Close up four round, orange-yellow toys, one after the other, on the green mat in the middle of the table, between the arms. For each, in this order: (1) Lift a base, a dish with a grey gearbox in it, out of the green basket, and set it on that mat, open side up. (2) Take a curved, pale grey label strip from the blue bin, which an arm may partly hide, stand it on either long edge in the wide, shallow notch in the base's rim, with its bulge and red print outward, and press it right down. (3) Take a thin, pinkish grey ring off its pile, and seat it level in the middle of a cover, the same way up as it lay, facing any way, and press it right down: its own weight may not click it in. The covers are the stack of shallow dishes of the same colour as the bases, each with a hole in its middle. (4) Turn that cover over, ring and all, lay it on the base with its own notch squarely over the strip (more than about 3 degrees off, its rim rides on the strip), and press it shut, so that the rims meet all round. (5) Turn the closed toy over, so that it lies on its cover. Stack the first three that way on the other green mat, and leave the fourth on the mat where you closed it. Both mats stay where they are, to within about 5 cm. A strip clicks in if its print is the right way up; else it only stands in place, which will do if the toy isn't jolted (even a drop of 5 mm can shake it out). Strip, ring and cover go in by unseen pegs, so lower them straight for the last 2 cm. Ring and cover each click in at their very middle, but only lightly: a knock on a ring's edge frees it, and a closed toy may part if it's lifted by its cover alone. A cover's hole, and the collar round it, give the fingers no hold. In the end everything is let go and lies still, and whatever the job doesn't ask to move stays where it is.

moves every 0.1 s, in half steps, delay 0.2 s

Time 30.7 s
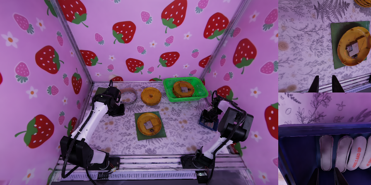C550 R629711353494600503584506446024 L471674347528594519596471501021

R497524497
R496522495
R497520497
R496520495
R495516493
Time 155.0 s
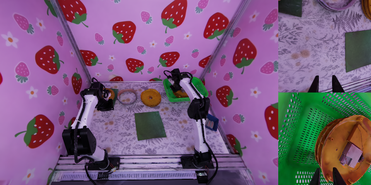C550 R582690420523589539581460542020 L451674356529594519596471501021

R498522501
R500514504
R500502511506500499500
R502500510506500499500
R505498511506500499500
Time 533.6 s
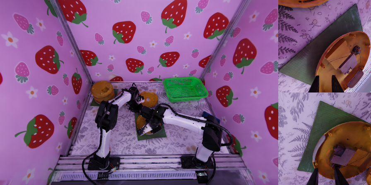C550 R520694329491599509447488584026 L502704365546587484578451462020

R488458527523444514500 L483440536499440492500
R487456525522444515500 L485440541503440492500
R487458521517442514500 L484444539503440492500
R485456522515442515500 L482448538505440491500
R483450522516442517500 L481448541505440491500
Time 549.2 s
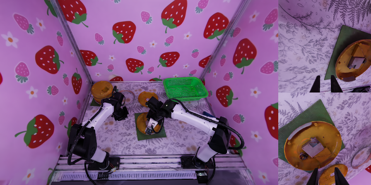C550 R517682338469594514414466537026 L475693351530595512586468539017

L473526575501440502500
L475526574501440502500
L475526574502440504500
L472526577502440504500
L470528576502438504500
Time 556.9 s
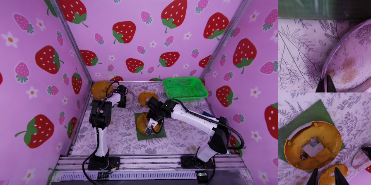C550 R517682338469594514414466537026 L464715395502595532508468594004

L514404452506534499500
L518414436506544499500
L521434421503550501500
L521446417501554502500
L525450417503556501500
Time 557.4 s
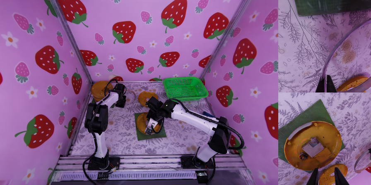C550 R517682338469594514414466537026 L464704387507595530522469592004

L529450420504556500500
L528450423506558499500
L527452427506558498500
L524458429506558498500
L524462429505556496500
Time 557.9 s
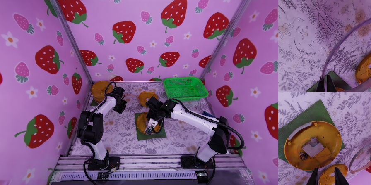C550 R517682338469594514414466537026 L468699371516596525551471581004

L523464427505556496500
L524464429505558496500
L524464429507558495500
L523468431507554497500
L521470437507548497500
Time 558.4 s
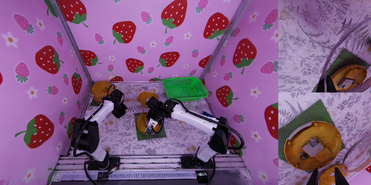C550 R517682338469594514414466537026 L471695358525595518574470560004

L519472448507542497500
L514476466506530498500
L512478471506524498500
L510478474506522498500
L510478472507520497500
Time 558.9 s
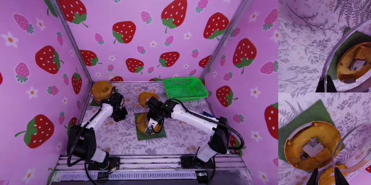C550 R517682338469594514414466537026 L473693348530595512586468540004

L510476474507518497500
L510476474507518497500
L509478476507518497500
L509478476506516498500
L507480482506512498500
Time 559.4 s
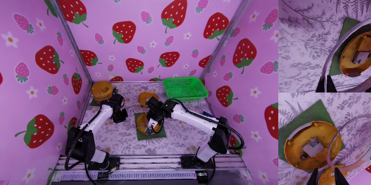C550 R517682338469594514414466537026 L474692344531595509590468530004

L508480488505508496500
L506482493505504496500
L506482493505504496500
L505482496505502496500
L505482496506502498500
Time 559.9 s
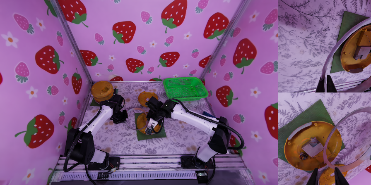C550 R517682338469594514414466537026 L475692343531595508591468526004

L503484497
L503490497
L502496499
hold
hold
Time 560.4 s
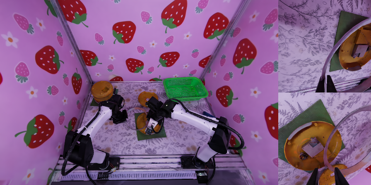C550 R517682338469594514414466537026 L475690342533594509591466524004

hold
R496512506498496501500
R491522510498494501500
R487526510497492503500
R484526509497492503500
R485520506500492504500
R485514504500494504500
R485516504500496504500
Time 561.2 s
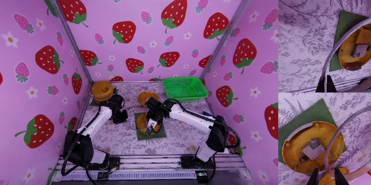C550 R517686339470595512412468536026 L475690342533594509591466524004

R485518504
R486518504
R488514503
R488508503500496504500
R490506502500496504500
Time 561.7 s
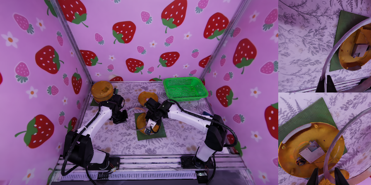C550 R516689339470595511412468535026 L475690342533594509591466524004

R489506500
R492506501
R492506501
R493504499
R494504501
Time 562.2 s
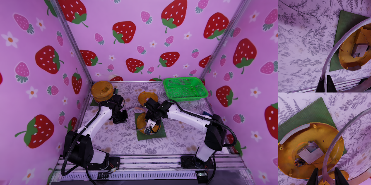C550 R515689339469594511412467535026 L475690342533594509591466524004

R496504500
R496502500
hold
hold
hold
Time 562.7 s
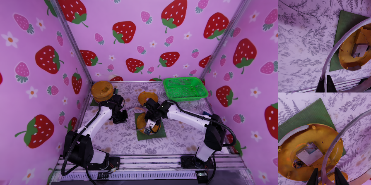C550 R514690339468594511412466534026 L475690342533594509591466524004

hold
R500500500500500500480
R500500500500500500480
R500500500500500500490
hold
hold
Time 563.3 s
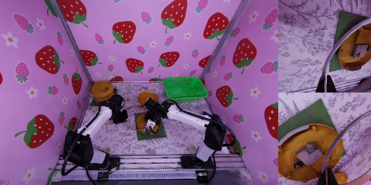C550 R514690339468594510412466533004 L475690342532594509591466524004

hold
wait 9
L500498500500500500512
L500498500500500500512
L500498500500500500508
hold
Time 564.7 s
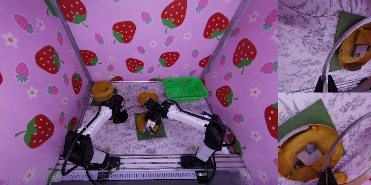C550 R514690339468594510412466534003 L475690342532594510591466524012

hold
hold
L495486498
L489474496
L490464507501498502513
L492462517502496504512
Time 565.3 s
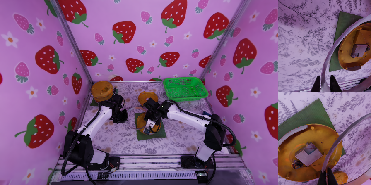C550 R514690340467594511413465534003 L476689342533594510591466524015

L500472541503490507506
L507484562503484512500
L510494568504482514500
L515500574507480512500
L514502579510478509500
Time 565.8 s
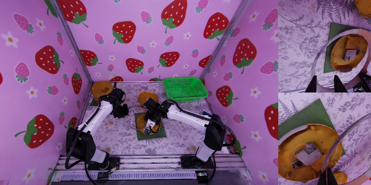C550 R514690340467594511412466534003 L477682350531594514591466526027

L516502589514476507500
L510502568511480506500
L513506571512482502500
L516508574512482497500
L525512589515480494500
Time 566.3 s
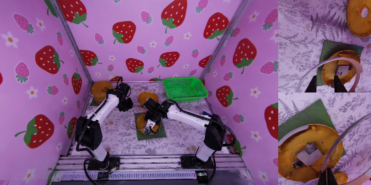C550 R514690339468594510412466534003 L482683364525595520589469533027

L519510568511484495500
R515490489500508500500 L522516567510484493500
R527480477499516498500 L526520571509482490500
R541472469498522496500 L534528583508480488500
R544452470502526499500 L540544578503478488500
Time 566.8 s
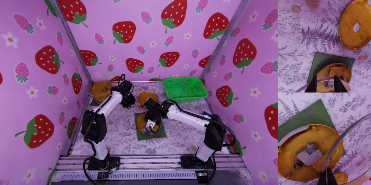C550 R515690339468594510412467535003 L486685376526593526585465540027

R542446471502528499500 L545552570501478487500
R543448473502530499500 L548554560498478486500
R539450479501530497500 L547560549496476486500
R535452485501530497500 L543560540495474489500
R528452490502526499500 L539556529493476490500
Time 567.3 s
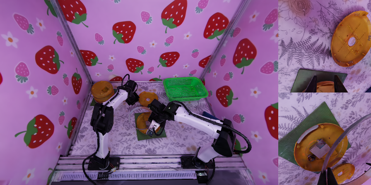C550 R522683334471595514418468547003 L494696388528592528577461550027

R520448496503524503500 L533548525494478492500
R512454497504518505500 L522530521498484494500
R507452501506516504500 L510514518500488496500
R505452502506516504500 L504504514503492497500
R504450505509516505500 L500500511
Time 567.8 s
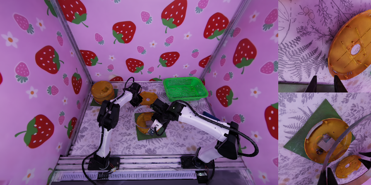C550 R526678332475596516424470557003 L500706391529592526569461561027

R506456504507514506500 L499502509
R508460503506512504500 L499502507
R506458504507512506500 L499502507
R504456505509512505500 L498504505
R504458505509512505500 L497504503
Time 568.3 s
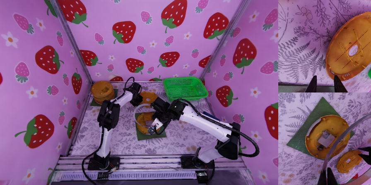C550 R527673332477595519427470562003 L501706392530592527567460562027

R503464503507508506500 L496504502
R502470504507506506500 L496506500
R501474502507504506500 L497506499
R499474503507504506500 L497506499
R499474503508504508500 L497506497
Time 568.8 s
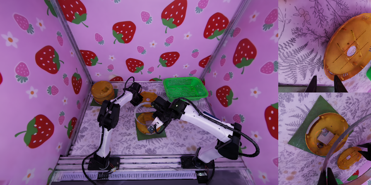C550 R528671333478595520430470564003 L501706393530591528567459562027

R499474503508504508500 L497506497
R497476503507502506500 L498506496
R497482503504502505500 L498506496
R497494503 L498506496
L499504498
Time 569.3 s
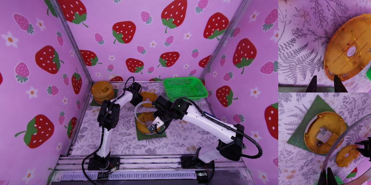C550 R528668333476594523431467565003 L501706393530591529567459562027

hold
hold
hold
hold
hold
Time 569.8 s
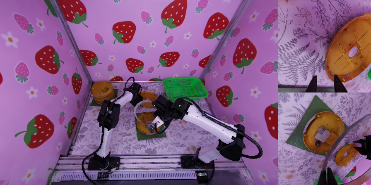C550 R528667333475594524432466565003 L501707393529591528567460562027

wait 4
L503510503499500503500
L509520507
L510524509
L514520512
L515508515
L516498517
L516498517
L516500517
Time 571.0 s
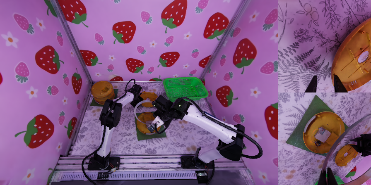C550 R528667333475594524432466565003 L501713392527593525568463564027

L514500518
L513498516504500498500
L513494514
L512492512
L510494509
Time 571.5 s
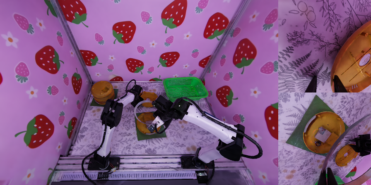C550 R528667333476594523432466565003 L502715394527593525568463564027

L509494507
L508494508
L510492509
L508492509
L508492508
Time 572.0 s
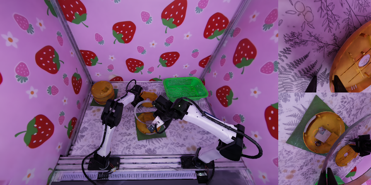C550 R528667333476594523432466565003 L502715394527593525567463564027

L504494505
L503498503
L501498502
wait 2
L500500500500500500473
L500500500500500500473
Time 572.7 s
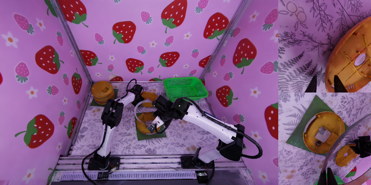C550 R528667333476594524432466565003 L503714395528592527567461563027

L500500500500500500490
hold
hold
hold
hold
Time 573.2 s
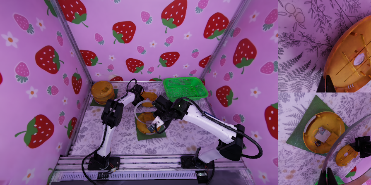C550 R528667333476594524432466565003 L504714395528592527567461563002

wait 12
L493476494
L487450490496500500498
L464422472490504498498
L446398456487508495498
L424384430486512493498
L417372418489516490498
L427386416493514490498
L442410416495512489498
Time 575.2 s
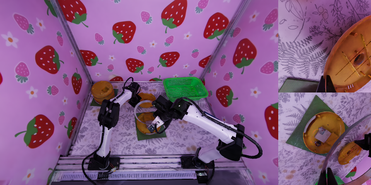C550 R528667333476594523432466565003 L495705388528595517569468565002

L452432423496510491498
L467452443499508492498
L472448445504502494498
L475440441508498494498
L473432431511496495498
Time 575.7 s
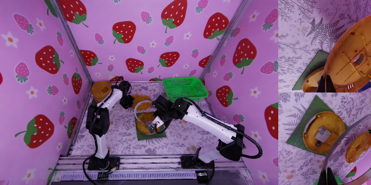C550 R528667333476594523432466565003 L484692374531595509570471565003

L497432432517498495498
L522444434520500496498
L538458436520502496498
L556466443522506495498
L560470452525508492498
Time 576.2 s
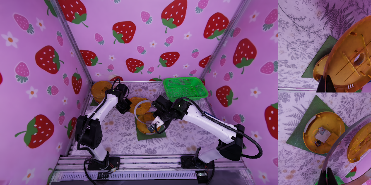C550 R528667333476594523432466565003 L482684358531594512570469564003

L561470459527508491498
L547466458526506489498
R496498502 L535462461523504488498
R496498500 L526460469520502487498
R496498500 L516466487518498490498
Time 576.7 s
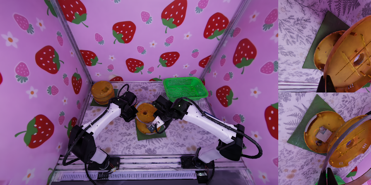C550 R528668333476594523432467565003 L492683344532593515576465555003

L508472492514496492498
L503476492512496493498
L500476489512496493498
L499474487512498493498
L499474487510498493498
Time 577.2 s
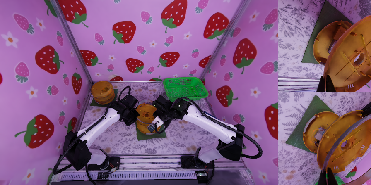C550 R528668333475594524432466565003 L495680338534592518576462553003

L499476487508498494498
L499480487508498494498
L497480488509498496498
L497482493509498496498
L499482498508498494498
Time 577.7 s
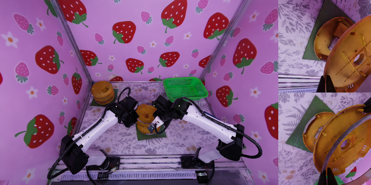C550 R528668333475594523432466565003 L494678335535592519575460552003

L499486503508498494498
L500486504508498494498
L501484506508498494498
L501484506510498493498
L501486506508498494498
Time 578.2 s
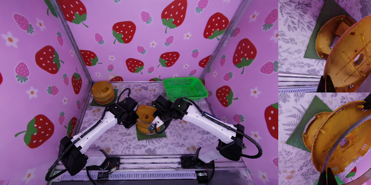C550 R528668333475594523432466565003 L494678334535592519575461553003

L503490507507498497498
L506494508
L505498507
L504498505
hold
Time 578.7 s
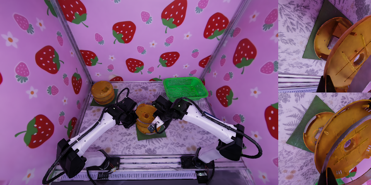C550 R528668333476594523432466565003 L494676334536590522574457552003

hold
hold
R497500499501500497500
R495500498500500496500
R492504497501500493500
R492506497501502491500
